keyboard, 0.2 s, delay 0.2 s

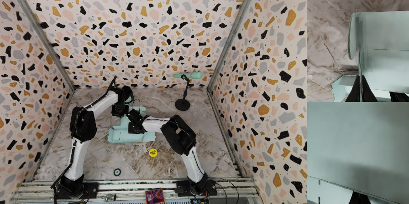R -123 842 481, -35 88 32, 94 33 11, 0. L -207 782 549, -12 99 5, 99 11 8, 1. Camera 858, 1 75 66, 100 -1 0

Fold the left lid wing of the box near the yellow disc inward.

L> x1
